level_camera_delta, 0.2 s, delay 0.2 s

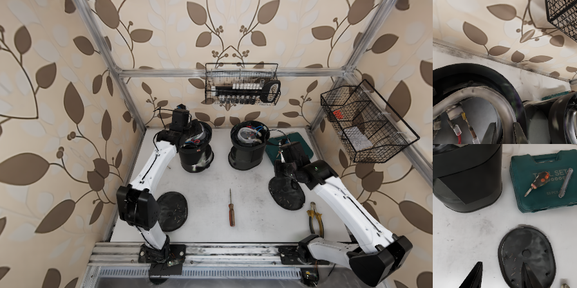R 268 673 400, 1 80 60, 100 -4 4, 36. L -99 619 588, 31 56 77, 87 -50 1, 15. Camera 909, -1 79 61, 100 2 0

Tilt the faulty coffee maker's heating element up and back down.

R533518467503502505508 L505505501493498509485
